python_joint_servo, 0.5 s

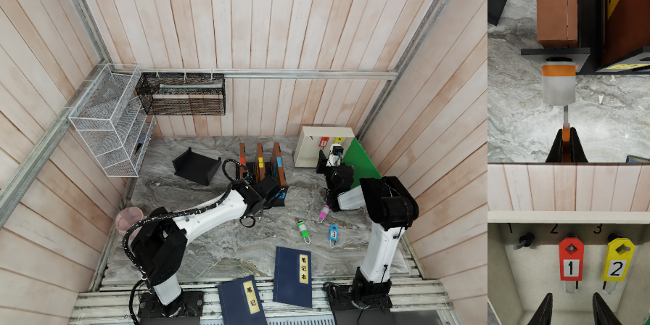R joints 4 118 46 73 6 -1, 518 -294 150, 100 -5 0, -5 -100 1, 40. L joints -51 99 76 -52 -22 -48, 281 59 128, 43 5 -90, 1 -100 -5, 5. Camera -106 90 878, 62 -3 -78, -4 -100 1
right.servo_j([0.061, 2.060, 0.804, 1.275, 0.099, -0.019])
right.gripper.move(0.040)
left.servo_j([-0.883, 1.727, 1.323, -0.911, -0.382, -0.840])
left.gripper.move(0.005)

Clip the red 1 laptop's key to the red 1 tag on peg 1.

left.servo_j([-0.885, 1.706, 1.315, -0.944, -0.369, -0.851])
left.gripper.move(0.000)
